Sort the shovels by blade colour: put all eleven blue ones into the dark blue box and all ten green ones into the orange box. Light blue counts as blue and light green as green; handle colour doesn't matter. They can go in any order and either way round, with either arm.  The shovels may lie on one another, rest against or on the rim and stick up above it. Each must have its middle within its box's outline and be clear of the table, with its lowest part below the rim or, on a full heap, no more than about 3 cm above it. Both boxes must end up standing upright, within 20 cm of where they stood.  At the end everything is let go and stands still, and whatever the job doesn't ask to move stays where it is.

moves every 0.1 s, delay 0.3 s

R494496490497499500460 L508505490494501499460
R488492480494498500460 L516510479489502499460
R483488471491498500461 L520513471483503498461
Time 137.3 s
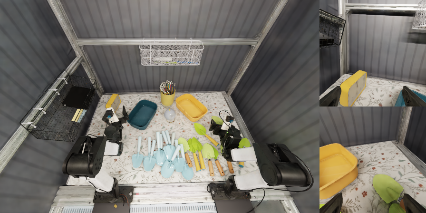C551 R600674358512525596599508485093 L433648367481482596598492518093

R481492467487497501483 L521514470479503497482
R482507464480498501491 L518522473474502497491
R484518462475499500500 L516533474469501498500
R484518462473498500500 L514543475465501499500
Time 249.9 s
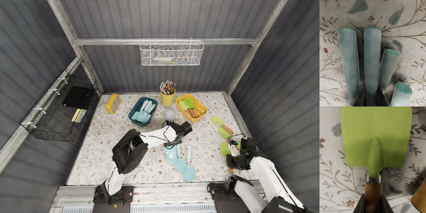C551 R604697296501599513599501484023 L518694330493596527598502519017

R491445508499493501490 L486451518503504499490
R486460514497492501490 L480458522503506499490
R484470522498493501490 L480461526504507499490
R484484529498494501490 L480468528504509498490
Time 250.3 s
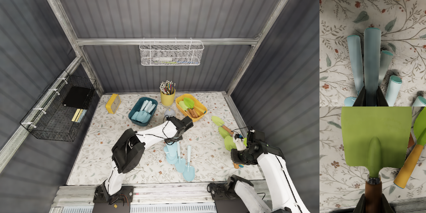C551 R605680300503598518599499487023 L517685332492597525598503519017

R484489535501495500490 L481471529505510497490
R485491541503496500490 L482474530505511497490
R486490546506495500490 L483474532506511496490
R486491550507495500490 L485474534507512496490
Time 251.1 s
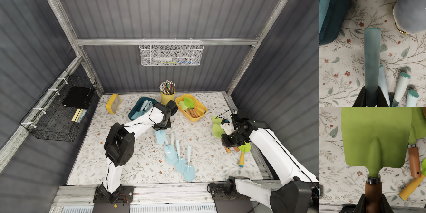C551 R593672318497599512600502509023 L501678348494597521600505507017

R483492552508490501490 L486487536506513498490
R483492551507489501490 L486490536505513498490
R482493551507488501490 L486490537505513498490
R482492550507488501490 L485489536505513498490
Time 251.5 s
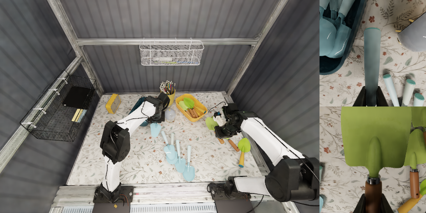C551 R588673331496599515598501517023 L494674358499597524600502498017

R481493549507488502490 L485489535505513499490
R480492549506488502490 L485489534504513499490
R479493549506488503490 L485490533504513499490
R479494548505488503490 L484490532504513499490
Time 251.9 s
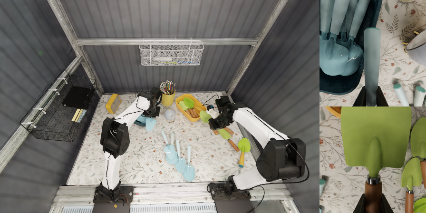C551 R583673345495598517596500528023 L488673369502597524599500488017

R479494546505488503490 L483490531504512500490
R478494546504489503490 L483490532504511500490
R478495544503489503490 L483490532503511500490
R478496542502489503490 L483494530505510499490
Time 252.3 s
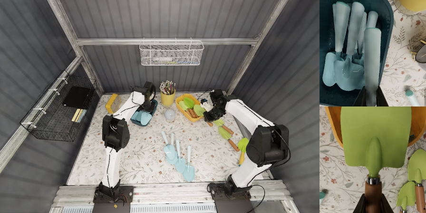C551 R578673360493598520593499538023 L481673379505597524598500479017

R479498540501490503490 L482499528506510499490
R480504537501490503490 L484508522505509500490
R481509534500491503490 L489511524506509499490
R485509521500493502490 L496508521506507499490
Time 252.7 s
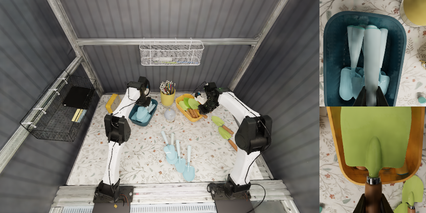C551 R572673375490597523589499546023 L474672389508596526596500471017

R489514513500495502490 L502507518506505499490
R492515507500496502490 L505505515505503499490
R493516509501497503490 L505505514505502499490
R493520509500497503490 L504506513504502499490
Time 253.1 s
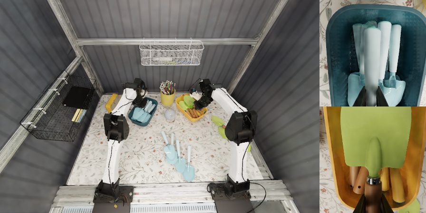C551 R568676385488597522585499552023 L468679392509597523594499465017

R494521507500497503490 L503508511504501500490
R495518505500498502490 L503505510505501500490
R495514504501498502490 L502503510505500500490
R495511505502498502490 L501502509505500500490
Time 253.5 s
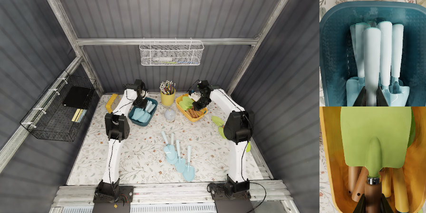C551 R567680386487597522584499554023 L469683393510597521593499463017

R495512505502498502490 L501499510506500500490
R496511505502498502490 L501502510506500500490
R496508505502499503490 L501502510506500500490
R496505505501499502490 L501502510506500501490
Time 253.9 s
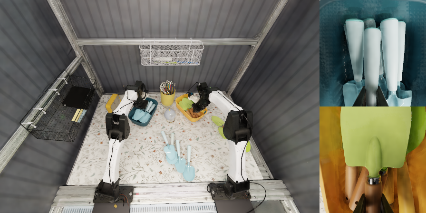C551 R566685386487597521584500554023 L469685393511597520593498463017

R496504503 L501501510505500501490
R496503501 L501501510505500501490
R497503502 L501501510505500501490
R496503502 L501501510505500501490
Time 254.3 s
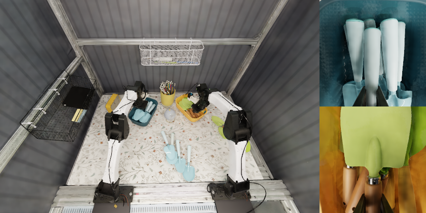C551 R566686387487597523584499554023 L469685393511597521593497463016

R496503501 L502501509505500501490
R497503502 L502501509505500501490
R497503501 L502501509505500501490
R497503501 L502501509504500501490
R498503500 L502501509504500501490
R498502500 L502501509504500501490
R499502499 L502501509504500501490
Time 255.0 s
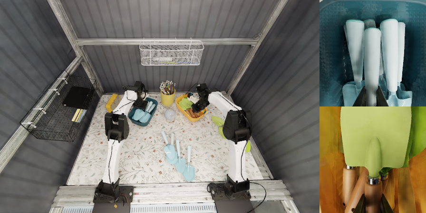C551 R566686387486596523584499554023 L469686393511597522593497463016

R500502499 L502501509504500501490
R500502499 L502501509504500501490
R500502499 L502501509504500501490
R500502498 L502501509504500501490
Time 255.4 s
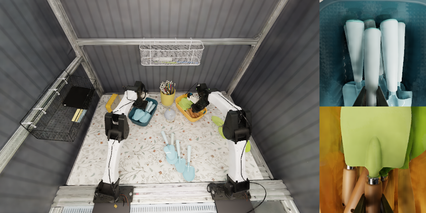C551 R565687388485596523584500555023 L469685393511597522593498463016

R501502499 L502501509504500501490
R501502499 L502501508504500501490
R500502499 L502501507504500501490
R500502499 L501502504
R501501499 L499502500
R501502499 L498502499
R501502499 L498502498
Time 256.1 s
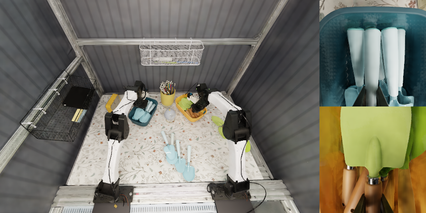C551 R565687388485596523584500555023 L469685396512596526593499463016

R500501499 L498502498
L498502496
R501501499 L497502494
R500501499 L497501494497500501490
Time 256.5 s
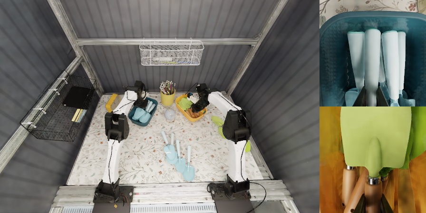C551 R565687388485596523584500555023 L469685397512595527593499463016

L497501494497500501490
R500501499 L498501494497500501490
R500501499500500500514 L499501493497500501514
R500501499500500500513 L498501494497500501513
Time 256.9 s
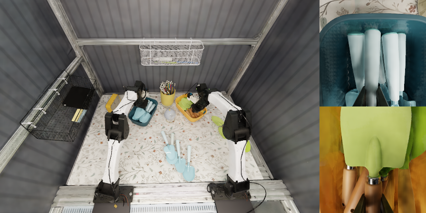C551 R565687388485596523584500555023 L470685397512595528593499463016

R500501499500500500511 L498501494497500501511
R500501497 L501499497
R500501496 L503496500
R500501496 L504494503
R501484495 L504477503503500498500
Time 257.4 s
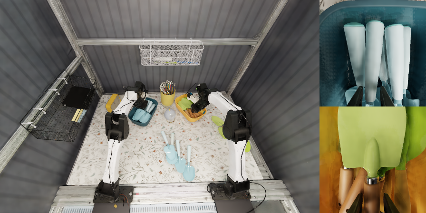C551 R565687388485596524584500555034 L468687395509597525593501463028

R501467494 L504462502504500498500
R508456488 L508454494503499498500
R515447483 L512458483501497499500
R524452476503502499500 L518471469498495499507
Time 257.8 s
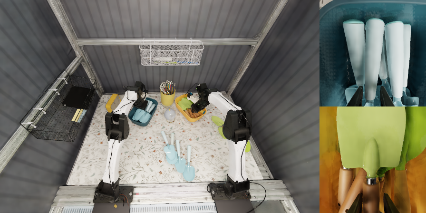C551 R565687388485596523584501555034 L468685395509596525593501463028

R531451470505503499500 L523472463500492499507
R537454469506504499500 L524471463504490498505
R538460472508504499500 L524470471509488498500
R536467474508504499500 L523475477511486497500
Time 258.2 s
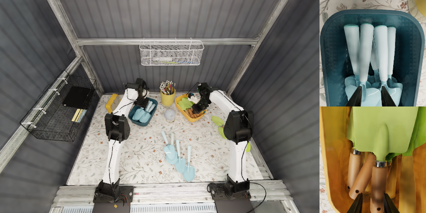C551 R567683381484598516583505556034 L472679390509597522593500464033

R534471474508504498500 L522480478511484497500
R533471478509504498500 L522483478510483497500
R534470479510504498500 L522483477510483497500
R534470478510504498500 L522481477511482497500
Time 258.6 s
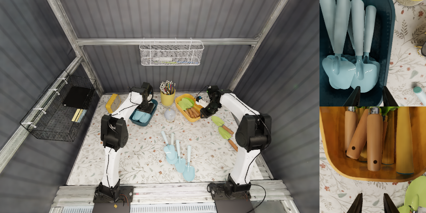C551 R576679369485598513585506552034 L479675377507597522595500470035

R535472477510504498500 L521481475511481497500
R534473476510504497500 L520482475510481498500
R534475475509504497500 L519483475510481498500
R534476475508503497500 L518486474509481498500
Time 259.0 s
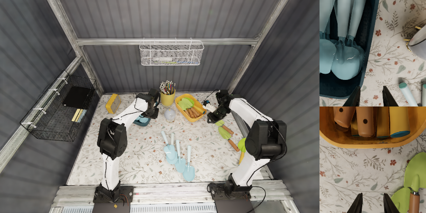C551 R587678358486598512588507548034 L488675365503596526598502483035

R534478474508503497500 L517488472509480498500
R533480473508503497500 L517488471509480498500
R532482471507503496500 L516488471509481498500
R532482472507502496500 L515488471509481498500
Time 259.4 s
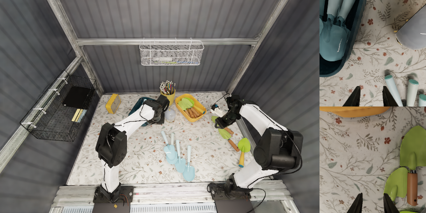C551 R596677348487598514590506543034 L496674355498595530600503495035

R533483472507502496500 L514489470508482498500
R533485470506501496500 L512490469507483499500
R531486469506501496500 L511491468506484499500
R521486478505500496500 L503491478506487499500
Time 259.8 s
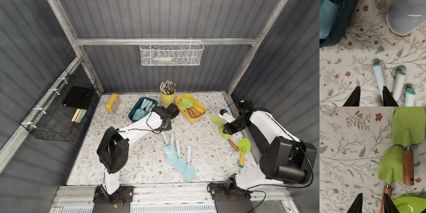C551 R606677338488598515592506539034 L504674345494594534600503508035

R518488481505499496500 L501494481505488500500
R517490483505499496500 L500497483505489500500
R518492481505499496500 L501497483505490500500
R517489486505500495500 L500498486504492501500
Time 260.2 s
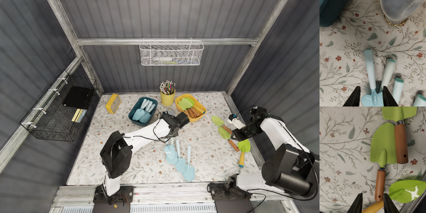C551 R614677329488598516593505536034 L511675335492593536598502518035

R512492494506499495500 L497502492503494501500
R508494499506499495500 L493505498503495501500
R507497500505499495500 L492508500502496502500
R508495502506500495500 L494509501502497501500
